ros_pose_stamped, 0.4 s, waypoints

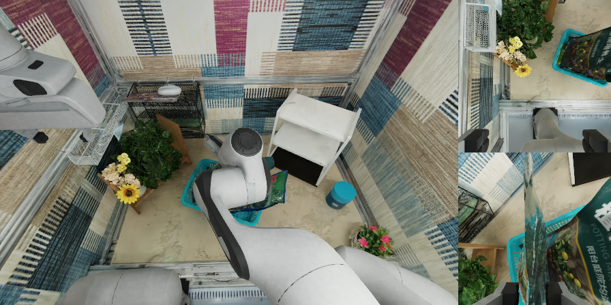R 377 60 334, 45 17 -88, -54 -73 -42, 22. L 239 373 623, 0 0 -100, -1 -100 0, 78. Camera -32 55 889, 63 -1 -77, -3 -100 -2
right_pose: {position: {x: 0.3775, y: 0.0599, z: 0.3337}, orientation: {x: -0.910, y: 0.332, z: -0.190, w: 0.160}}
right_gripper: {position: 0.0219}
left_pose: {position: {x: 0.2390, y: 0.3728, z: 0.6235}, orientation: {x: -1.000, y: 0.005, z: -0.002, w: 0.002}}
left_gripper: {position: 0.0780}

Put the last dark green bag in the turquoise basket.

right_pose: {position: {x: 0.3776, y: 0.0588, z: 0.3228}, orientation: {x: -0.910, y: 0.332, z: -0.191, w: 0.159}}
right_gripper: {position: 0.0000}
left_pose: {position: {x: 0.2389, y: 0.3728, z: 0.6235}, orientation: {x: -1.000, y: 0.004, z: -0.002, w: 0.001}}
